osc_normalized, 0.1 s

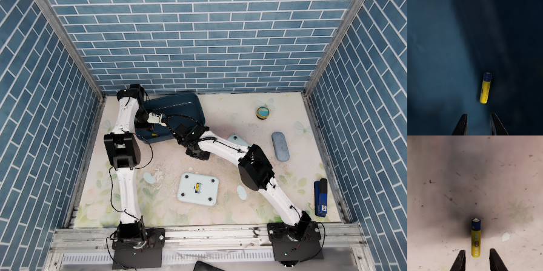R 350 49 32, 22 -9 -97, -35 -94 1, 21. L 491 286 62, 1 -19 -98, -99 13 -3, 20. Camera -112 43 980, 51 -1 -86, -4 -100 -1

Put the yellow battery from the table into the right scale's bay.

[0.000, 0.005, -0.010, 0.000, 0.000, 0.000, 0.52, 0.003, -0.004, -0.036, -0.005, 0.002, -0.018, 0.58]
